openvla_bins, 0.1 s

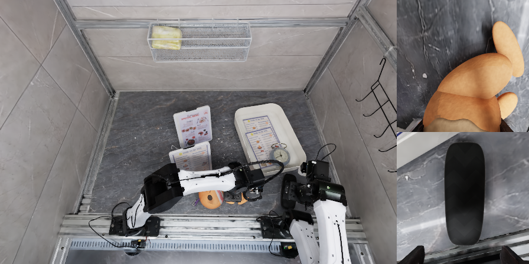R 382 248 811, 8 32 94, 96 24 -16, 75. L 134 244 870, 2 37 93, -2 93 -37, 60. Camera 932, -2 -52 -85

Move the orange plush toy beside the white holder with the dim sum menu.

128 128 128 128 128 128 201 128 128 128 128 128 128 56
